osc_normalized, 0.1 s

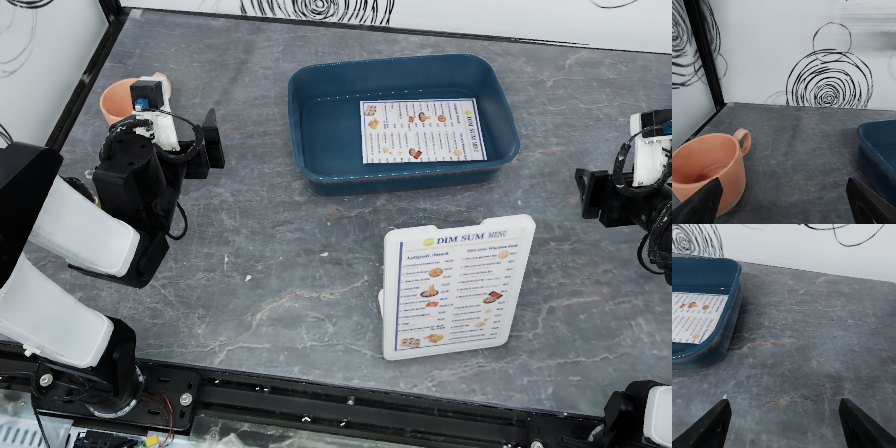R 356 -311 110, 85 21 -48, 24 -97 1, 81. L 354 297 144, 99 10 -10, 10 -99 -1, 90. Camera -141 9 708, 52 7 -85, 13 -99 0

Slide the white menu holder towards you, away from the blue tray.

[-0.041, 0.029, 0.003, -0.013, 0.053, 0.102, -0.67, 0.000, 0.000, 0.000, 0.000, 0.000, 0.000, -1.00]
